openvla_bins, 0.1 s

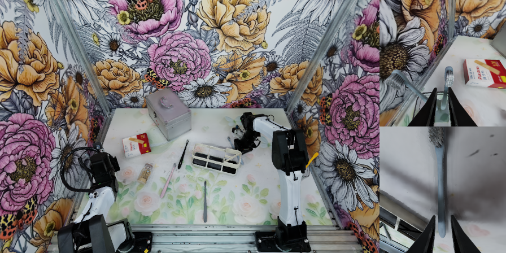R 260 142 1016, -21 69 69, 93 -7 35, 29. L -383 146 859, -44 -28 85, 88 -29 37, 21. Camera 883, 0 -65 -76

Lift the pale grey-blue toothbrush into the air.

128 128 128 128 128 128 0 128 128 128 128 128 128 61
